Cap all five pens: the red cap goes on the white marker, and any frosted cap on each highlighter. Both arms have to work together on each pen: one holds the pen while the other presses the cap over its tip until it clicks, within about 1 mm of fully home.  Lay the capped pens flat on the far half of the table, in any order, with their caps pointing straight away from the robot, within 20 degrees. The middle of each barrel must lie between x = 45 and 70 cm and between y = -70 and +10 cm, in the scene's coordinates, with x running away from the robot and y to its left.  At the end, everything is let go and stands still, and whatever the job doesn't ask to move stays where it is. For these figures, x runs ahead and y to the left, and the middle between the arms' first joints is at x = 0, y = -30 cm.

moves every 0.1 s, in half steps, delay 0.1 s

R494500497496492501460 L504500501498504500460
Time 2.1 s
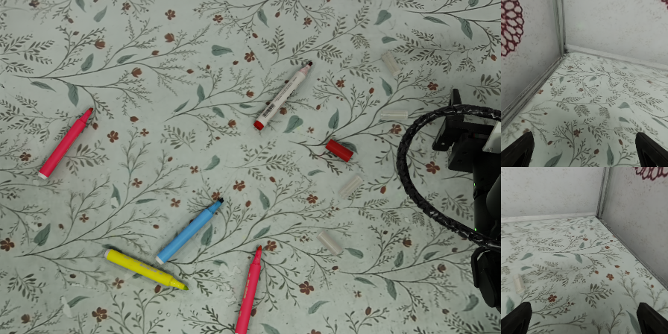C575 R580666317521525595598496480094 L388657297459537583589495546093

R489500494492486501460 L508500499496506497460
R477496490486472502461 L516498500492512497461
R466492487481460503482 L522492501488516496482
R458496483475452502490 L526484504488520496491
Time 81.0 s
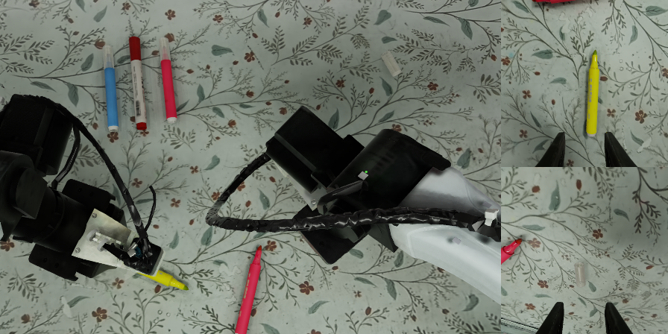C575 R528669276501600506579495561036 L461670271531594490463503407036

R516534476488500496500 L522512477491504493500
R516536476488500496500 L522512475491504493500
R516532476489498494500 L520506477491502493500
R518528474489498494500 L518502476491502493500
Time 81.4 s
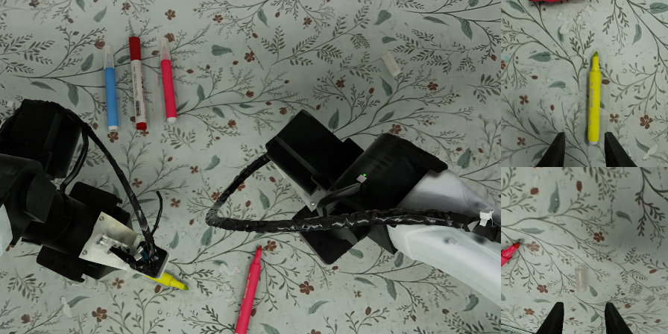C575 R527671276500600507580496560036 L462673270531594490461503408036

R518522474489498494500 L516496478491500493500
R520520475489498494500 L514496478491500493500
R520520473487498494500 L514496476489500492500
R520520473487498494500 L514494476489502492500
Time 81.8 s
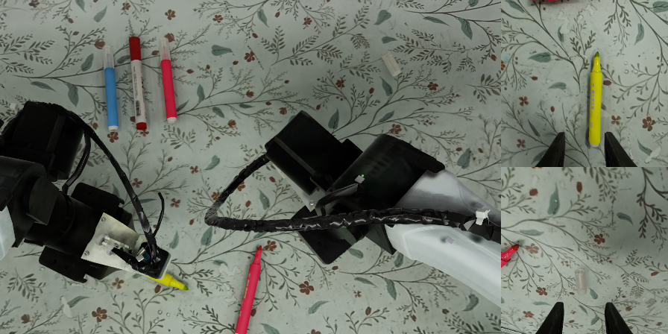C575 R527672276500600507580496560036 L463673270532594491462504408036

R516516476489498494500 L514494478491502493500
R513510484492498497500 L509494479491502495500
R508504489494500497500 L506496485492500497500
R507502493 L502496490
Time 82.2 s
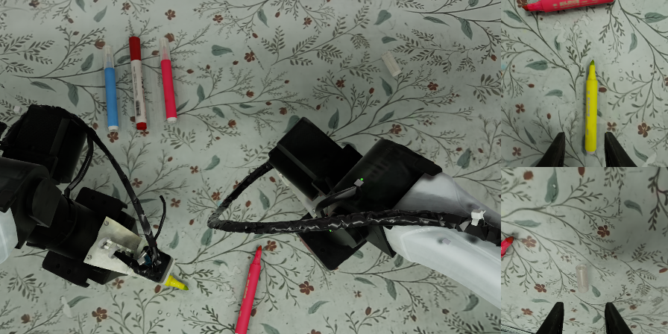C575 R529674273501600503580497560036 L464672268534593487461501408036

R505500497 L501498496
hold
hold
hold
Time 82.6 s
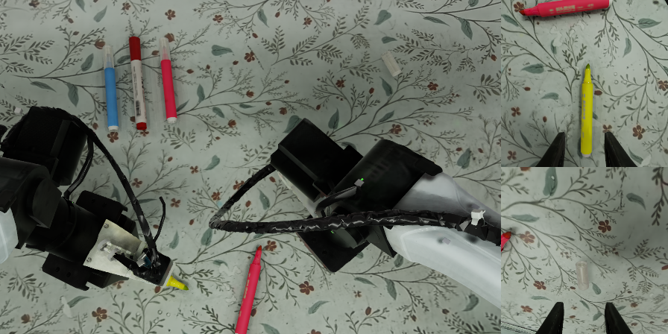C575 R529674273502600502580497560036 L464672267535593486461500408036

hold
R498516502500496500500 L509514495
R496532501500492500500 L518530491
R496532501502492500500 L517528493
R491532505504492503500 L516532498
R487528508505494505500 L515532508508500499500
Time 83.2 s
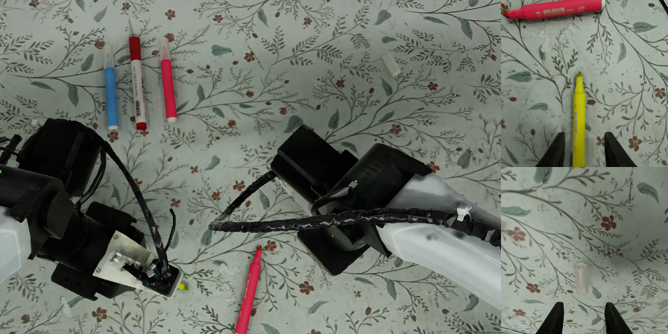C575 R531678272504600500578497563036 L467676264534593484461498408036

R486528510505494505500 L515536506506500499500
R487528508504494503500 L515534506506500499500
R487524508506494503500 L513528510506500499500
R487520508505496505500 L511524510506498499500
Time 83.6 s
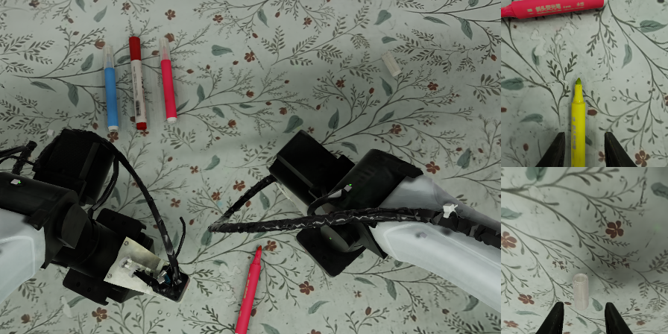C575 R530683272504600500577497564036 L468680263534593484460498408036

R489514506505496505500 L508518511506498499500
R489512506504496503500 L507518509
R489514506 L507520509
R489516504 L507522507
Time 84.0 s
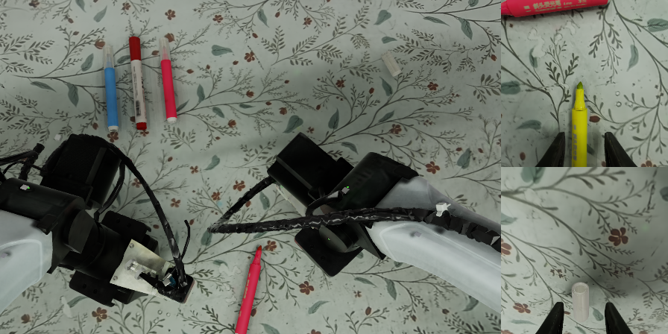C575 R530685272503600500576497565036 L469682263534593485461499408036

R489512504 L505518507
R491506505 L503512509
R489502504 L502506510
R491502503 L502506510
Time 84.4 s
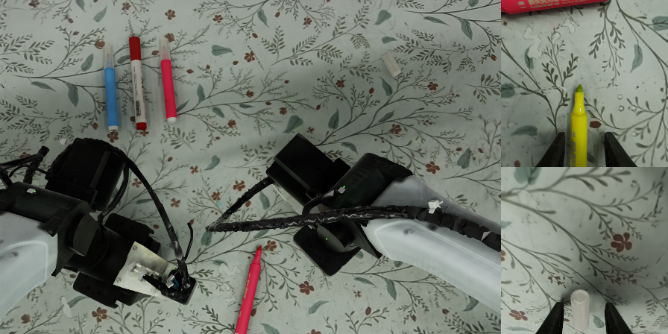C575 R530686273503600500576497565036 L470684263534593485461499408036

R491502503 L503506509
R491502503 L501506508
R494502501 L501504506
R496502501 L501504504
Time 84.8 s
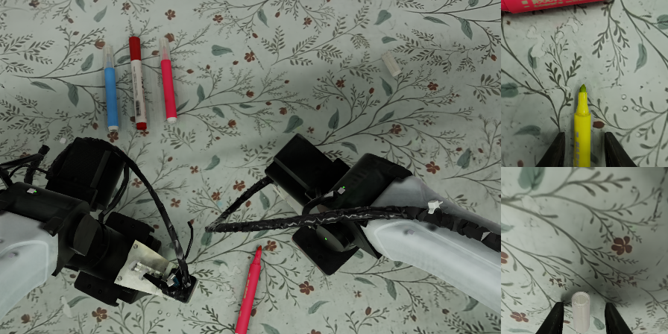C575 R529686273502600501576498565036 L470684263534593486461500408036

hold
hold
hold
hold
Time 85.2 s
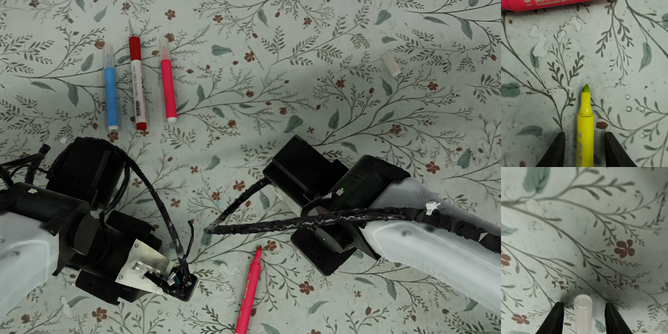C575 R529687273502600501575498566036 L470685264534593487461501408036

hold
R500500500502500500464 L498500500500502500464
R500500500500500500464 L498500500500502500464
R500500500500500500485 L498500500500500500485
R500498500500500500486 L498500500500500500487
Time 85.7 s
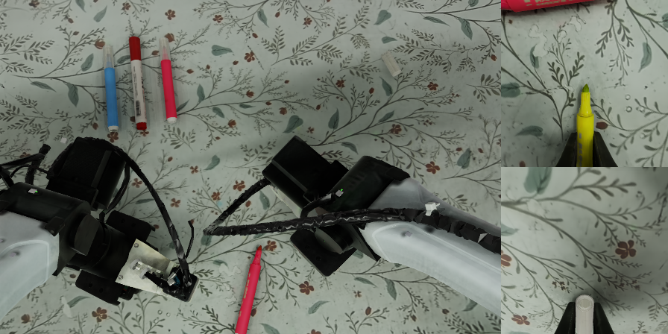C575 R529687273502600502575497566014 L470685264534593487461501408014

R500498500500500500486 L498500500500500500487
R500498500500500500486 L498500500500500500487
R500480502497506504490 L500480500496494501490
R497460506495512507490 L502462502493488503490
R489440517488524514490 L505440507489476504490
R477420531484534524490 L507424517487464504490
R469418544483540532490 L511420520485456504490
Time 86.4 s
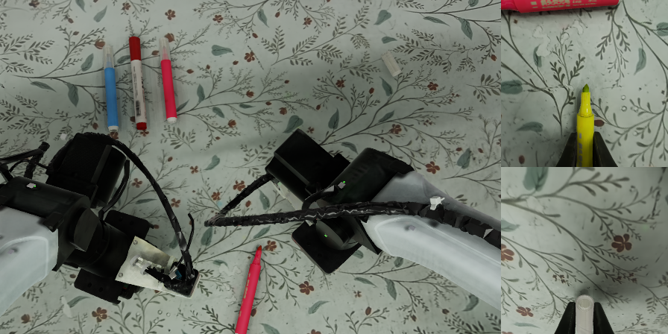C575 R528682275499600497580503560014 L470681265533593484468495405014

R468428539481542533490 L513424518483452503490
R468442534479542533490 L514434516479450503490
R465450533479542533490 L516440517480448501490
R460458538478542535490 L517446519480448499490
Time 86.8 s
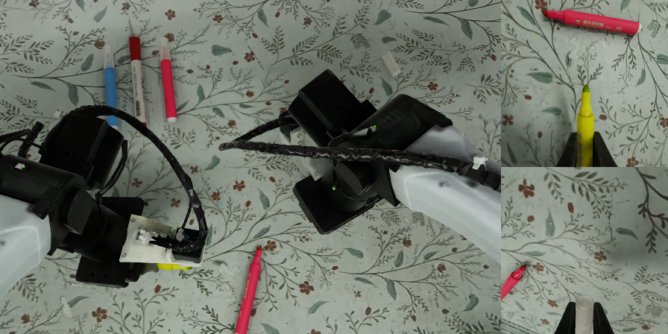C575 R524674282483598493588519543014 L472673269534593484490487401014

R459462544480544535490 L517450519478448499490
R456464548484544538490 L519454521478448497490
R453464553488544541490 L521458523479448495490
R448464559491544543490 L521466523479448493490
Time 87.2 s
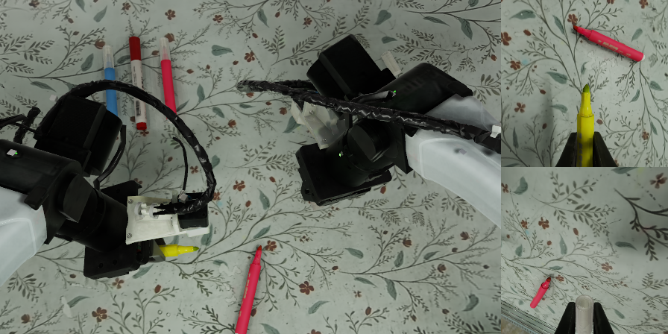C575 R520671286468594489592534522014 L474668272538591484513477404014

R445462566493544543490 L520470525477448492490
R445462570497544546490 L520470529477448490490
R444460572499544546490 L519470533479448491490
R447462571501544547490 L519470535481448489490
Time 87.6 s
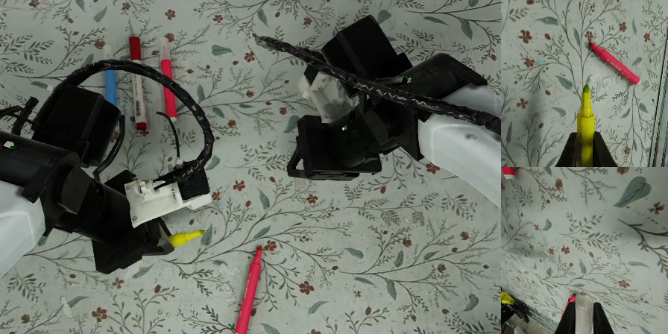C575 R514669294451587496587549501014 L475666275544588483535466413014

R449466565501542547490 L522468540484446487490
R452466561503542545490 L524468544486446486490
R449458565509542548490 L525466548488446484490
R449450565513544549490 L525466550491448482490
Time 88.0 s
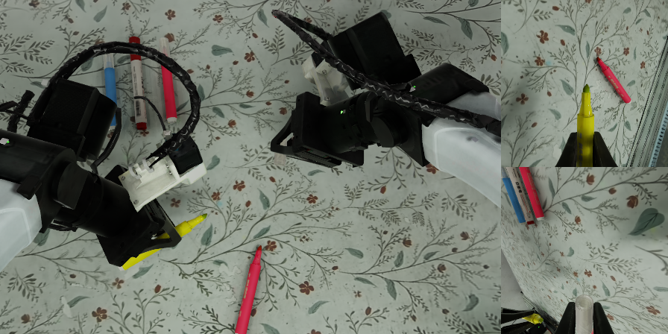C575 R508670300439579506577561483014 L477665278550585485554456428014

R447442565517544549490 L525464550491448480490
R446430560523544550490 L524464552493448479490
R443420556529542549490 L526464553493448479490
R441414541533540548490 L525462550497452479490
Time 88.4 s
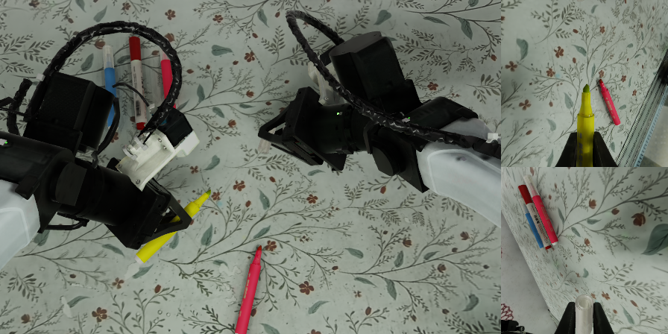C575 R503672304431569521562571468014 L479665283558581491567447448014

R444414532534538544490 L524458552501458480490
R459416530531530537490 L520458544507470483490
R467416527526522530490 L517458537510480485490
R476416527525514524490 L515458533512486488490
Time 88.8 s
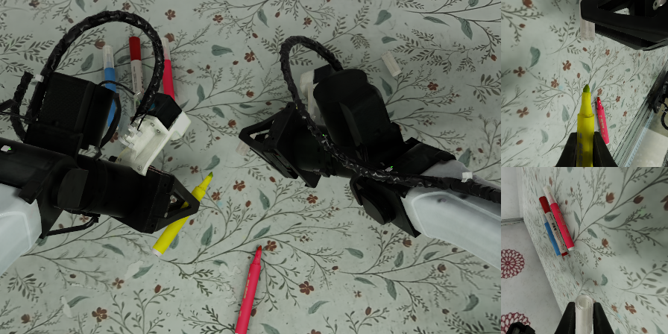C575 R497671304429561534550579465014 L481665287562578497572441463014

R477422517521510519490 L514458528514490490490
R477432507520506517490 L512460526514490490490
R483440507518504515490 L510462524515494492490
R485444506516504515490 L509462522515496492490
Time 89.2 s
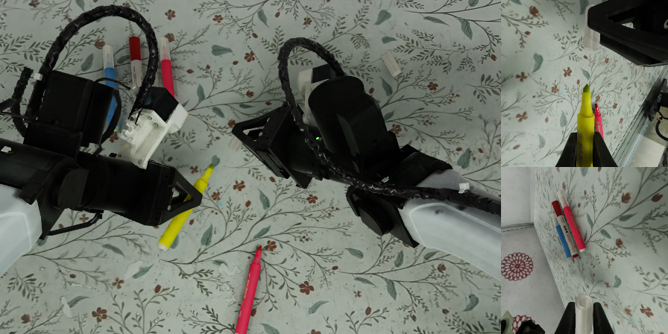C575 R494669303428559538548581466014 L481665289563577499573440467014

R483440505516504515490 L507462519515498492490
R479438503518502515490 L505462517515498492490
R481438505518502517490 L505462517515498492490
R486440512516502517490 L508462515515500494490
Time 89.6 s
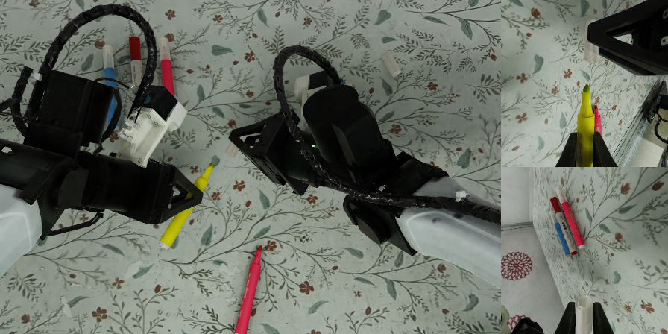C575 R493669301428559538548581466014 L481664289564577500573440467014

R489442517516502515490 L506466515515500494490
R489440517516502515490 L504476511511500496490
R489440517516502515490 L503488509507500497490
R489440517516502515490 L501498504
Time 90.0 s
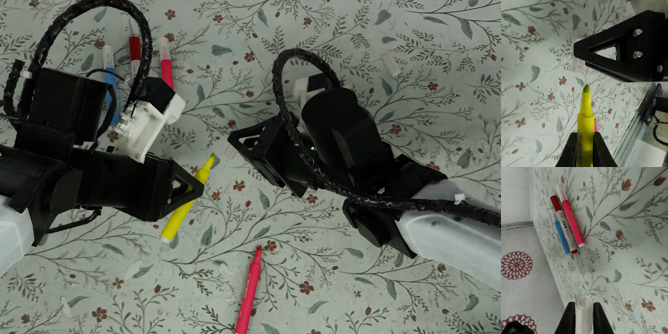C575 R493668301428558538547581466014 L482660291566575505571440464014

R489446517516502515490
R492462513513502510490
R495482509507502505490
R499494504
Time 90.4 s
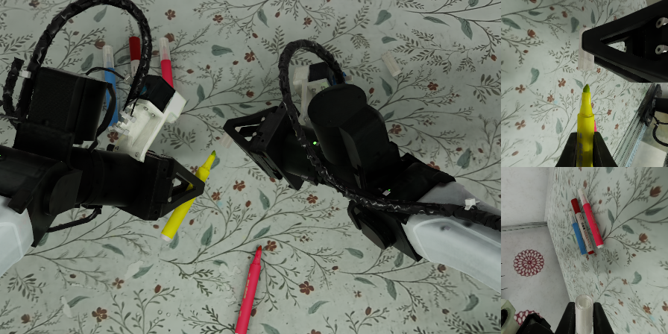C575 R492662303425551543542586471014 L482659291566575505571440463014

hold
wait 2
R491502491498496500490
R483502481498494500490
R478502470494490501490
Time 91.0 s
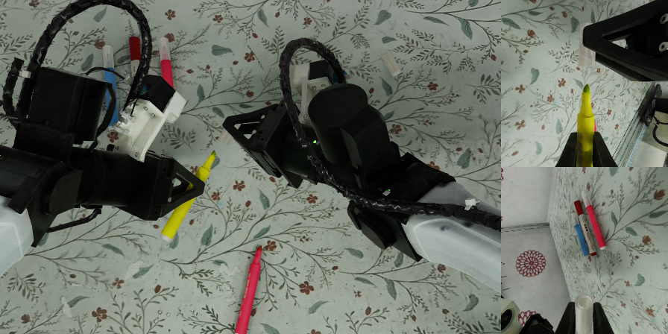C575 R491662303425551543542586472014 L482659291566575505571440463014

R477504464489486504490
R481502465487488506490
R478502458487488506490
R467504436485482504490 L503492517508500499490
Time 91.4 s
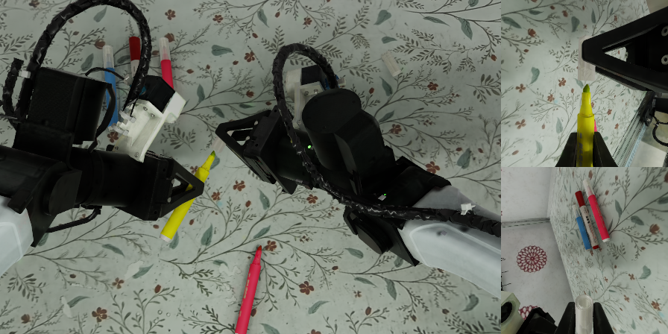C575 R489661300423550539541586470014 L482659291566575505571440464014

R463504425485478504490 L506484529515500496490
R468504432487480504490 L507484531517500497490
R467504426485476504490 L511474546525500496490
R465504416485470504490 L515466557531500493490
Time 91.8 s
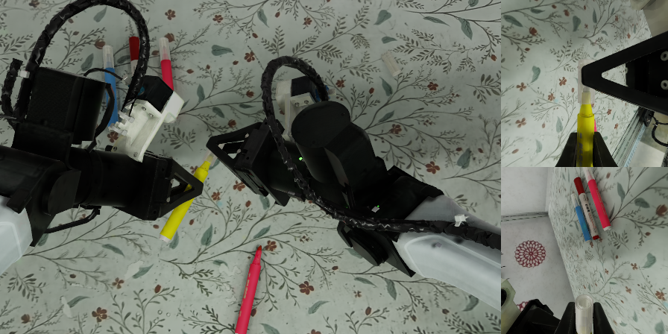C575 R486661295422551537542586471014 L482660291566575505572439466014

R468506420483470503490 L516460565538502492490
R466506416483468503490 L516458569542502492490
R463508409483466503490 L517454575544502493490
R462508405483464505490 L518450580546500491490
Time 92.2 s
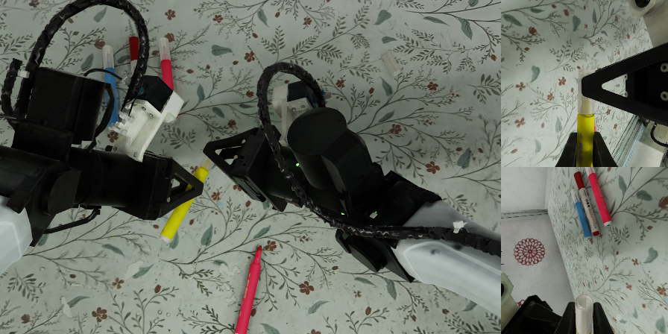C575 R486661295422551537542586472014 L482659291566575505571439465014

R461508401481462505490 L520446582548500491490
R459510397481458505490 L521442588552500490490
R456510392479456505490 L520438592554500490490
R455510386479454505490 L521436596556500489490
R455510386479454505490 L521436596556500489490
R455510386479454505490 L521436596556500489490
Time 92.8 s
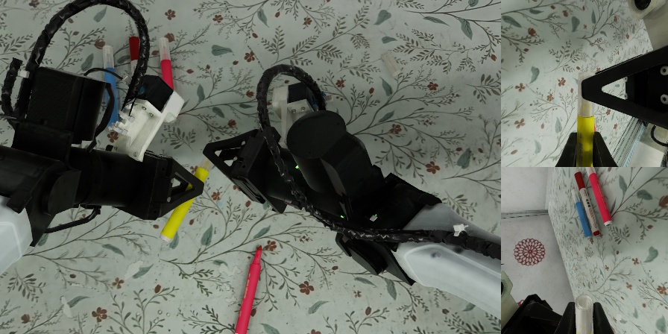C575 R486661295423551538542586472014 L482659291567574505571439465014

R455510386479454505490 L521436596556500489490
R455510386479454505490 L521436596556500489490
R455510386479454505490 L523436597556500489490
R455510386479454505490 L523436597556500489490
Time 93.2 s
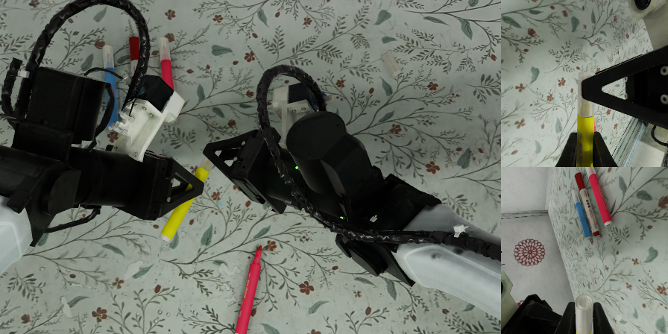C575 R486661295423551538542586472014 L482659291567575505571439464014

R453510385477454507490 L523436597556498489490
R453510385477454507490 L521436596554498488490
R455510386477454505490 L521436596554498488490
R467508414483466503490 L517452573542498492490
R478506444490478502490 L512466550529500496490
R478506446490480502490 L511468548529498496490
R490504474494492501490 L504486527514500500490
R502502502500504498490 L499502504502500502490
R501502504 L498504502
R502500502500504498522
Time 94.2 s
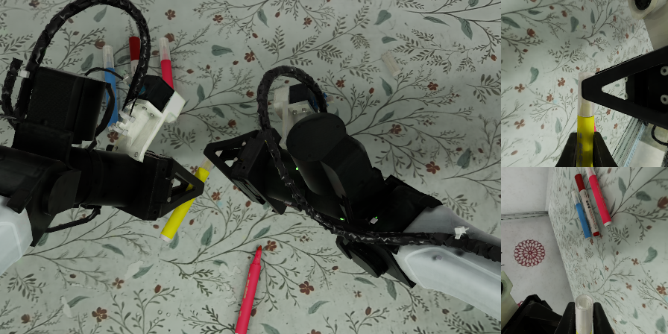C575 R486661295423551539542586472014 L482659291567574505571439464014

R502500500500502500522
R511494494500502500519
R520490487
R531488485498498498500 L486506512501496506490
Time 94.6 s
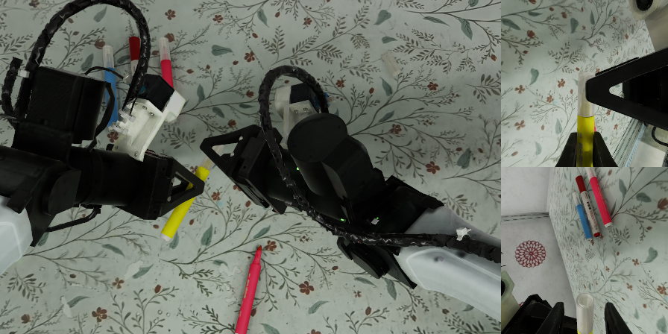C575 R487659294423550540541587472036 L482659291567574506571439463014

R536490487497496493500 L474508522502490510490
R546500493492492487500 L455512542507482519490
R554512494489488482500 L438514559510476526490
R550518492487484480500 L435514565510474526490
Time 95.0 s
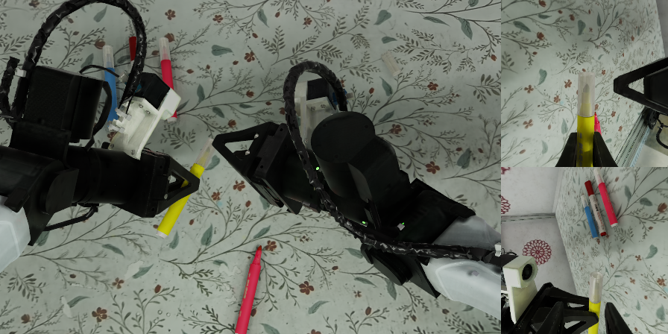C575 R493655294423550540542587473036 L478660294562578510576444465014

R544516493489480480500 L432516572510472528490
R539506496489478480500 L430522574508470530490
R532500501493478483500 L433524568508472528490
R534498503493478483500 L428524572508470530490
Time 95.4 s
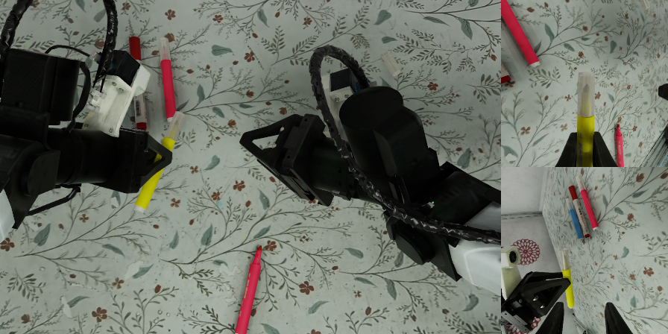C575 R500655296426558534550582471036 L469662303550584521585456472014

R535504499491476482500 L424524573507468531490
R533508499491478482500 L430522572506470529490
R532514501489478480500 L426524572506468529490
R532522501487478480500 L422526573505468531490
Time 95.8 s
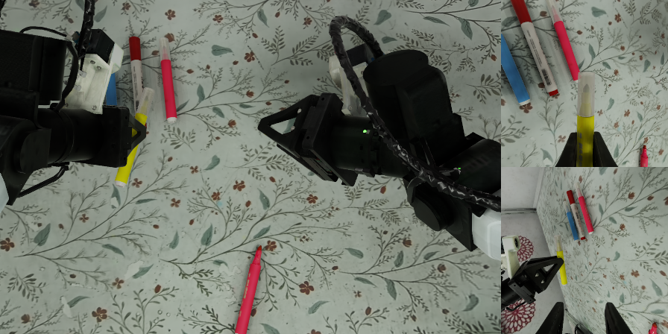C575 R506653299427562530557579475036 L459665312536589529593468482014

R530528501485478479500 L424526569506470529490
R532530501485478479500 L423530569503468531490
R533530499483478479500 L423534569503468531490
R531528499485478481500 L425534567503468531490
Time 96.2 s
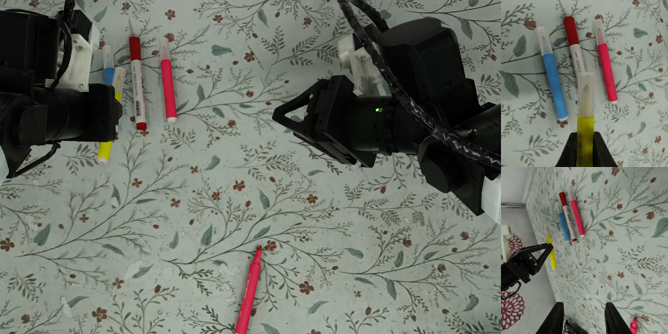C575 R511653303431568525565573478036 L450669321521592534598481492014

R531526499484480483500 L426542561501470531490
R527526494484480483500 L431544554500470528490
R523526493484482485500 L438544549500474524490
R519524493484484487500 L445538540501476520490
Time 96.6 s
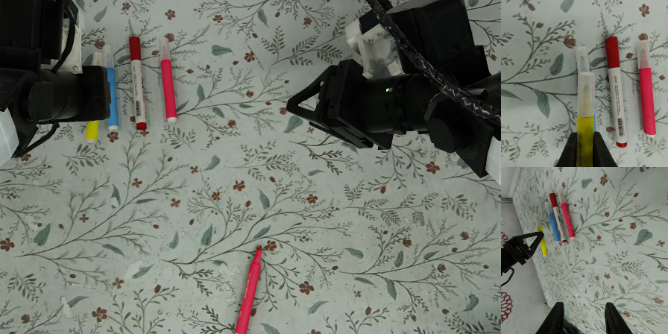C575 R515653306435573520571568482036 L442675329506594534600492503014

R518524489483486489500 L450530535503480519490
R518522491483486489500 L459524528504482515490
R517522493485488492500 L468520525504486511490
R517522495485488492500 L473520520503488509490
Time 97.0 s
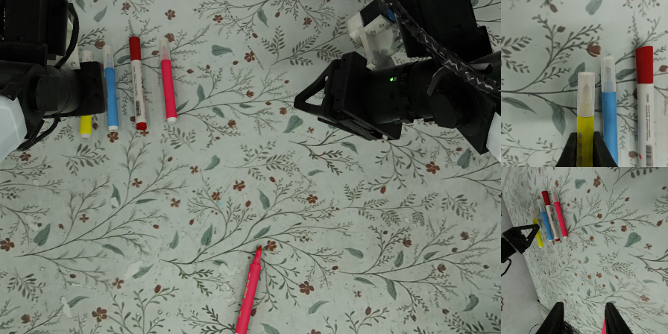C575 R518654307438577517575564484036 L438680331499594534600498508014

R517522493485488492500 L475522518503488509490
R515522492485490492500 L475522518503490509490
R515520492485490492500 L477522517503490507490
R515522492485490492500 L477522517503490507490
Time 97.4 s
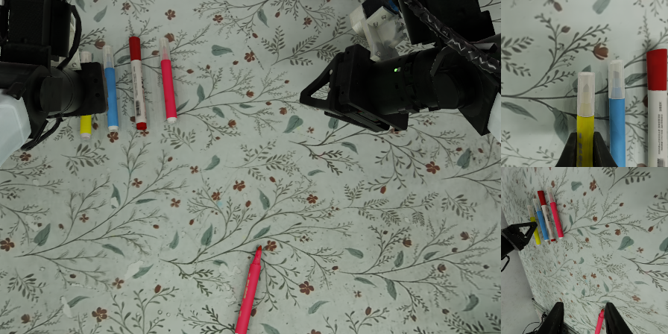C575 R519654308440578514577562487036 L437682332498594535600499509014

R514522490485492494500 L478518513501490506490
R510522487484494496500 L478514511501490506490
R508522485484496496500 L480512509501490506490
R506520487486496496500 L480508509501490506490
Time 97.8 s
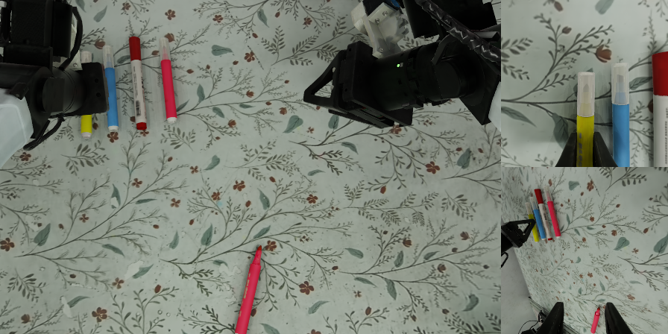C575 R521654309441579513578561488036 L437683333497594535600499509014

R504520488486496498500 L480508509501492506490
R504518488486498498500 L481508507501492506490
R504516488486498498500 L485508508499492504490
R504508488490498498500 L489504506501494504490
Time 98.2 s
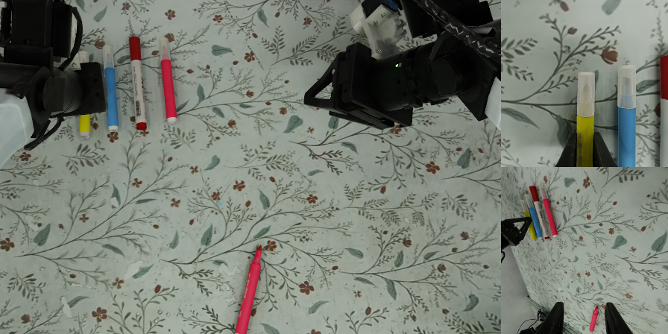C575 R521656308442581510580559486036 L435684333495593535599501512014

R499502492 L493500503
R499498496
hold
hold
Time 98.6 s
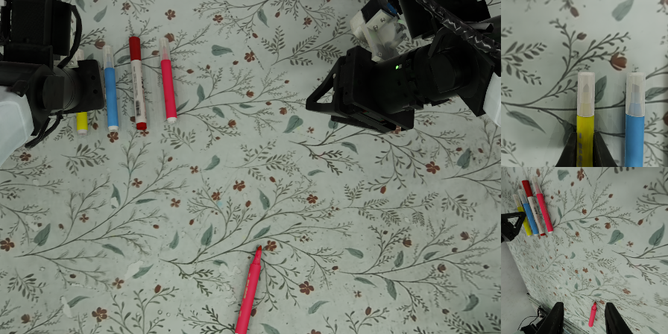C575 R521657307442581507580558485036 L434684334493593536599502513014

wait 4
L503500496
hold
hold
hold
R507500507500498498500 L502498498498502498523
R512502512501494494500 L502496498498502500523
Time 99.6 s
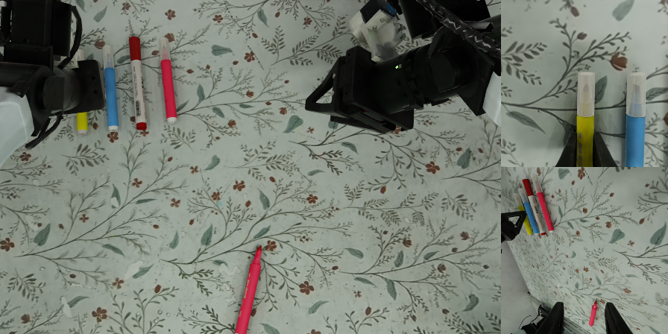C575 R521656307442581507580559485036 L434685334493593536599502513017

R525506522500490488500 L502488498498502500518
R535510524499484482500 L502482498
R543514525498482475500 L507460493
R550518520496480471500 L512436490500504498500
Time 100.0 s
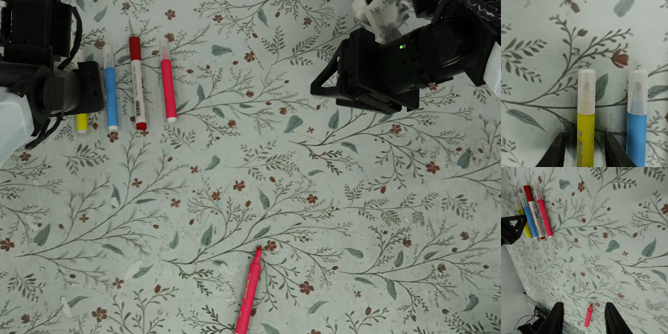C575 R525656314445583505583556491036 L434685333493594534599503513036

R547520509496480471500 L524418473502506498500
R544520503496482473500 L538402463507508497500
R541520498496482475500 L550402449509510497500
R533516495495488479500 L544432454504508499500
